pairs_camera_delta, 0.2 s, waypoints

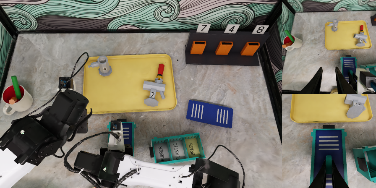R -71 181 822, 4 -16 99, 100 -3 -4, 12. L -193 54 707, -2 -20 98, 100 -1 2, 35. Camera 901, 0 -43 -90

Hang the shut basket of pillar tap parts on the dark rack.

R: position x=+44 y=-12 z=-58 rotation rx=+0.5 ry=-1.9 rz=+0.9 grip=-12 | L: position x=+0 y=+0 z=+0 rotation rx=+0.1 ry=+0.0 rz=+0.0 grip=+1
